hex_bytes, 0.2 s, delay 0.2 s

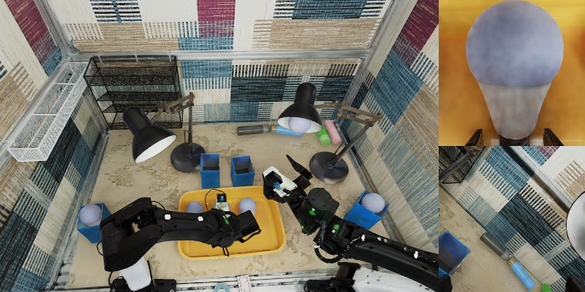R 176 612 438, -33 2 94, 71 -66 26, 89. L 12 850 357, -2 86 51, 100 0 5, 46. Camera 886, 0 76 65, 100 0 0

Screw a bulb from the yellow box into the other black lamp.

8008008008008008000717FD80180880A7FD80AD9E
